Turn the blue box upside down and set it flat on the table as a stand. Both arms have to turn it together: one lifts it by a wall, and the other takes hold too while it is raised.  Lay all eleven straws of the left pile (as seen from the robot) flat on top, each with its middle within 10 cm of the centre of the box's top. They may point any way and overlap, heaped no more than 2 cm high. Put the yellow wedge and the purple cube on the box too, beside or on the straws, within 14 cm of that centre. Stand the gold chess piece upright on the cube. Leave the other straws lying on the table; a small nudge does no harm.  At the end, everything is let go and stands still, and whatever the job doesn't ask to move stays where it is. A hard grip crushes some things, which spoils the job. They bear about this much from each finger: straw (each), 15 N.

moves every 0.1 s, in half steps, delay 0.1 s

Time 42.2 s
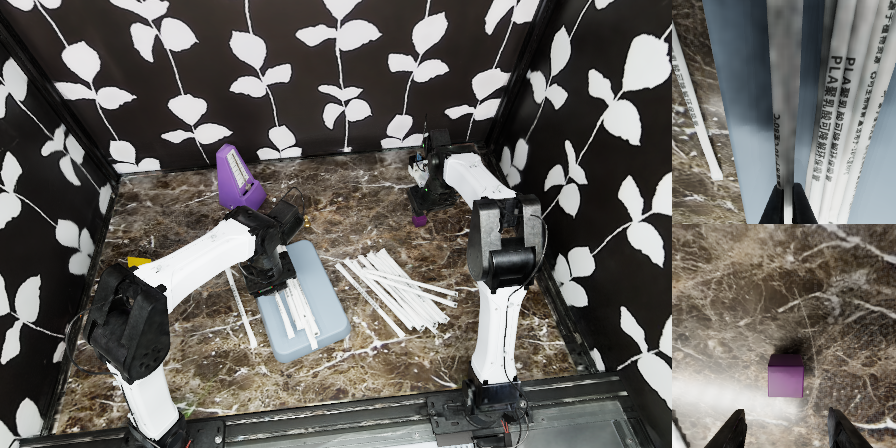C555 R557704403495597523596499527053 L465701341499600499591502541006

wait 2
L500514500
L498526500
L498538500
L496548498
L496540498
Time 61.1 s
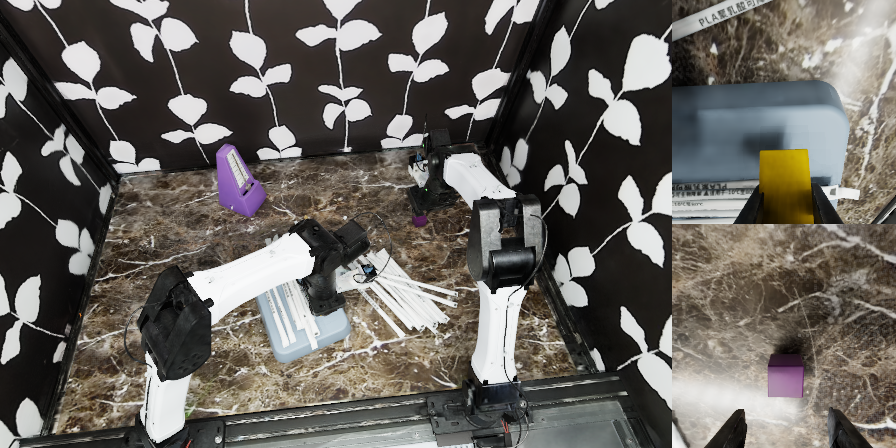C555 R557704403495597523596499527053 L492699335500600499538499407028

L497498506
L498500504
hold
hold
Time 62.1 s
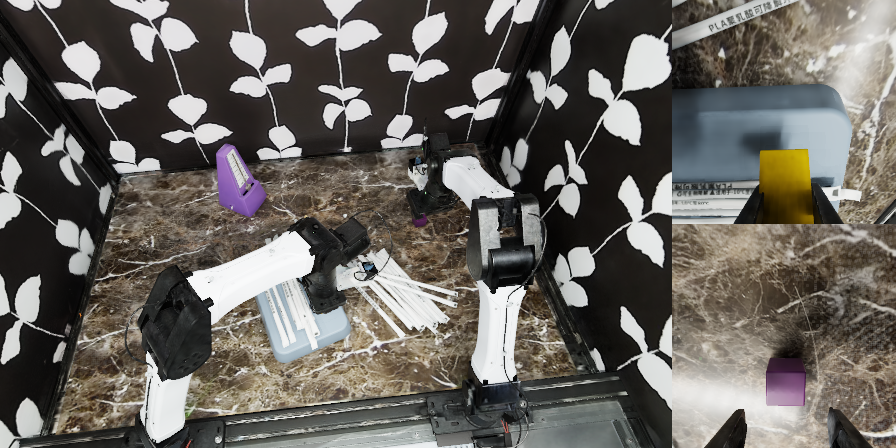C555 R557708403495597523596499527053 L492699336500600500538500408028

R495566513502504500500 L498548498
R495544513 L500538500
R495524511 L502522502
R497510510 L504510504
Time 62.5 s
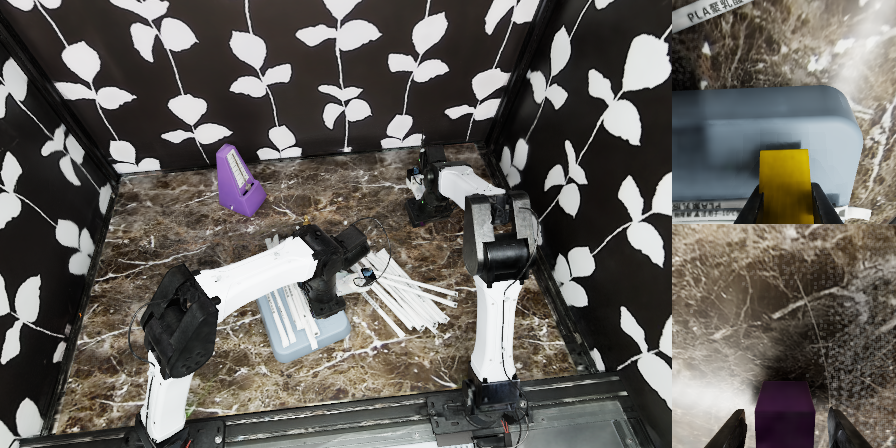C555 R557717403495597522596499527053 L491704336499600499538500408028

R497506506 L502508502
R498508502 L500508500
R498508500 L498508500
R498508498500502500466 L498506500500500500517
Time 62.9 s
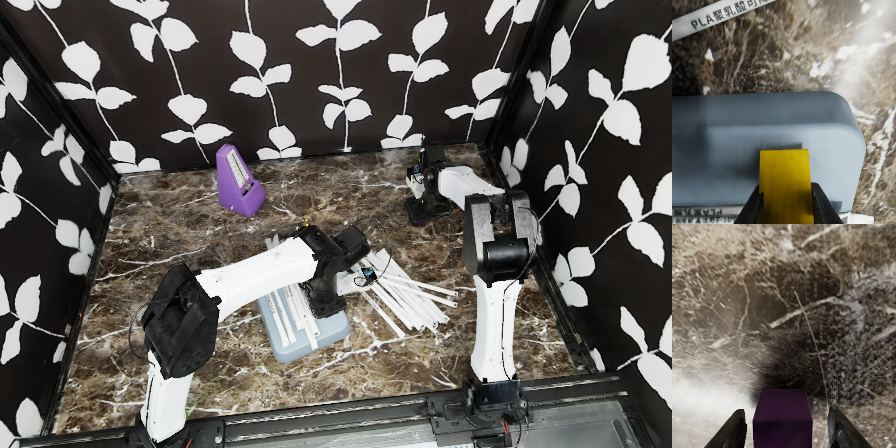C555 R557717404495597524597499526053 L492705336500600500538500408028

R500508498498502500466 L500502500500500498517
R500506498498502500481 L500500500500500498512
R500504498498500500490
R500504498498500500490
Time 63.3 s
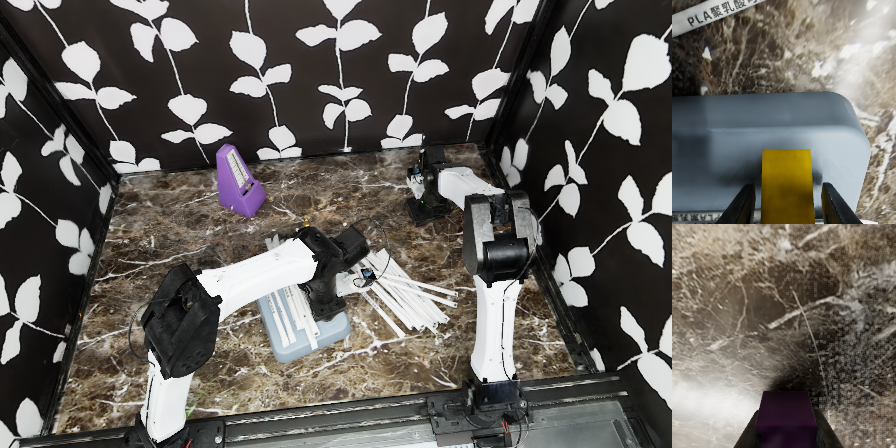C555 R557717404495597524597499525028 L492706336500600500539500408043

R500504498498500500490 L500494500
R500472498 L500464500
R500438498 L500434500
R494388497 L477398504502498498500
R488344497 L455374505505494494500
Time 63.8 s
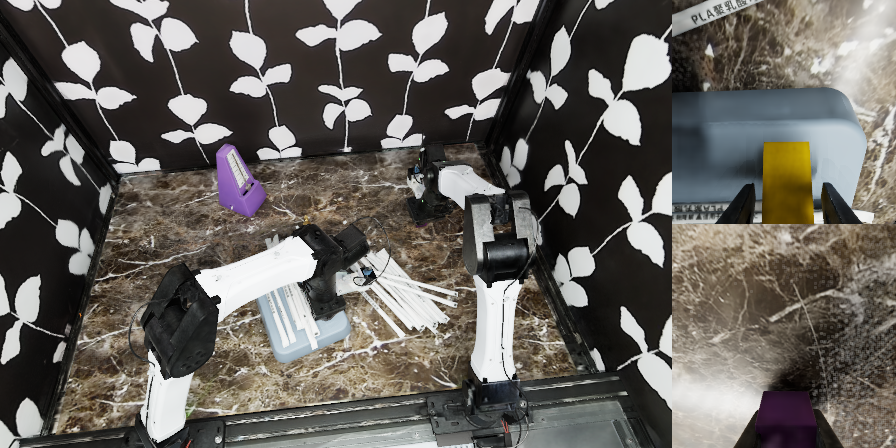C555 R557715404495597522597499525028 L492703337500600500539500408043

R447358466 L403396504505486492500
R407386430504496500490 L367418504507482491500
R372424400 L347448502507478489500
R363450393 L350466506507480487500
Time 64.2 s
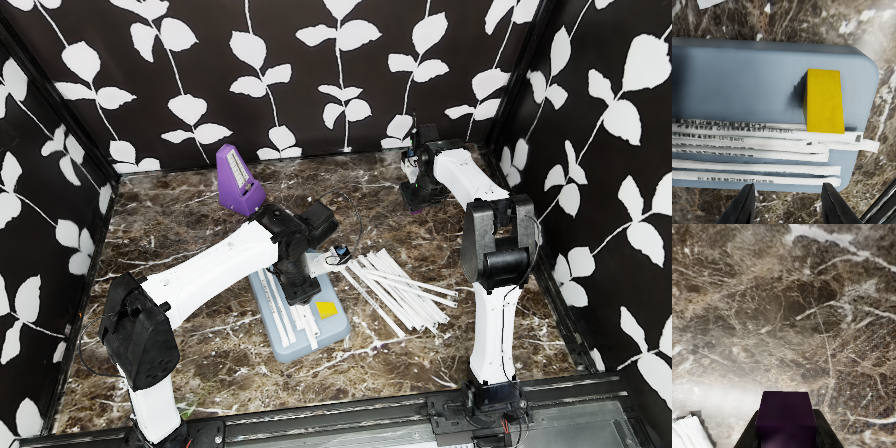C555 R548700401496597523596498526028 L476689339503600503548502412043

R370464399502502502490 L364472511510482483500
R379466410506506503490 L373472516512484481500
R382462417510508503490 L375470517512486479500
R380458419512508503490 L376470515514488479500
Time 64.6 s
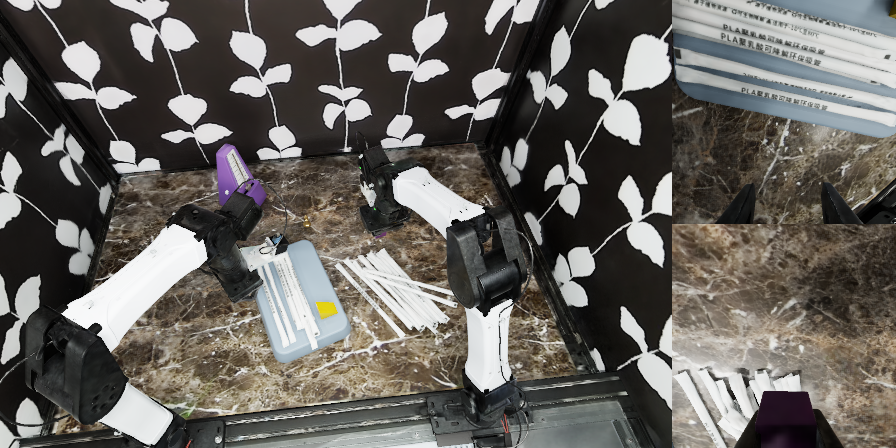C555 R524700383496598519595498532028 L449686340506600507562502422043

R376456420511508505490 L376472515514490479500
R378458422511510505490 L378474513514492481500
R380460423510510505490 L396474513512494481500
R377462426510510505490 L412478513512498483500
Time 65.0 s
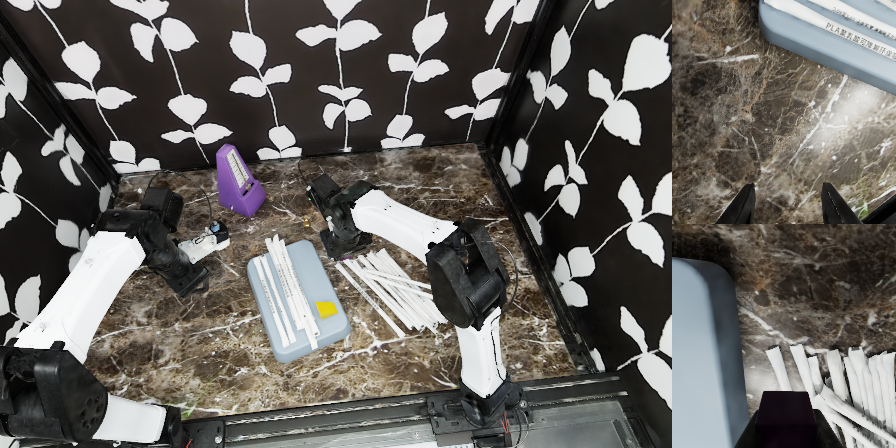C555 R505699369496598520594497534028 L427683342511599513572501431043

R405494447508510503490 L457480507510506485500
R440528463506510501490 L493482507509510489500
R479526488504510500490 L515482508507512491500
R497508508506510501490 L519482508507510493500
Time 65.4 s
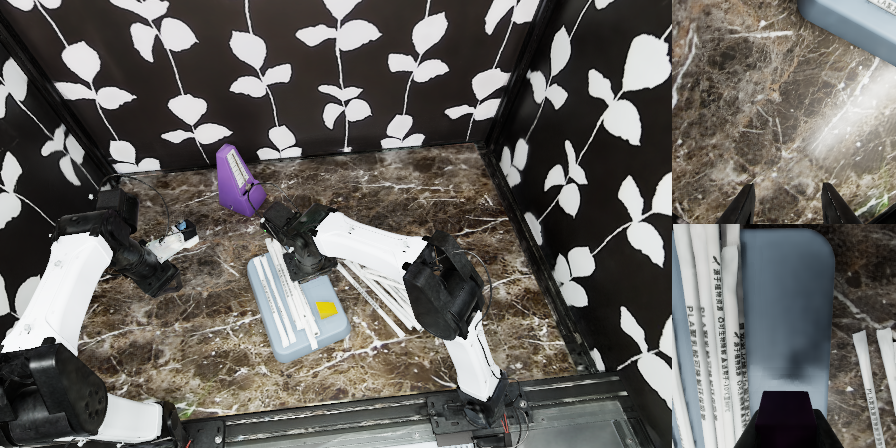C555 R486700356495598521594497534028 L413683342514598517576500435043

R500490514508508503490 L517482508505508492500
R498484514508506503490 L517482508505506492500
R501484512506504503490 L513486507505504494500
R501484510506502503490 L510492503
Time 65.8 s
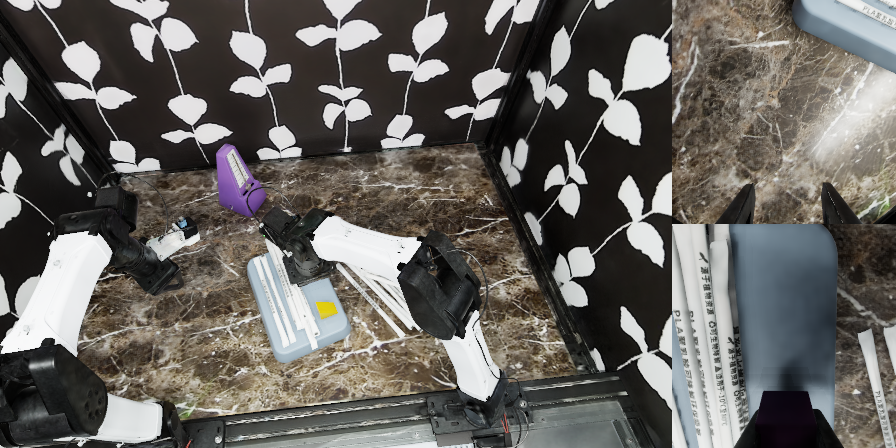C555 R486702356496597522595497531028 L414681343517597518574500433043

R501486508 L504498498
R499486508
R499486506
R500488502
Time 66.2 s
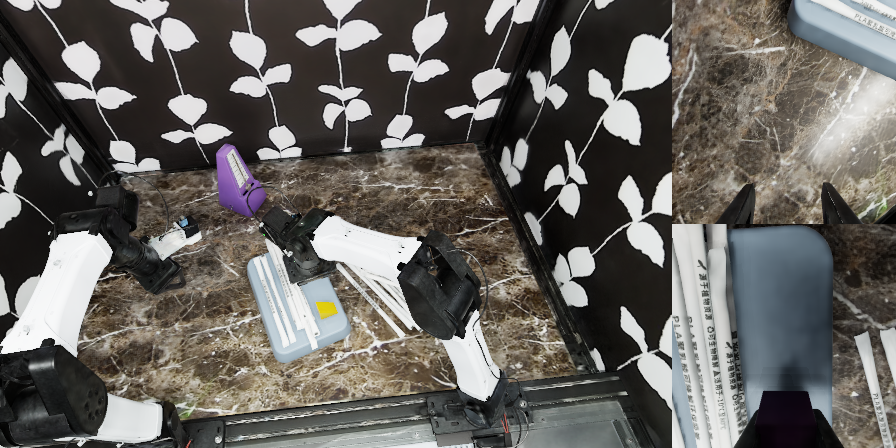C555 R486702357496597523595496531029 L415681343518597519574499432043

R500488502
R498488500
R498488500
R498488500
R498490500
R500494500
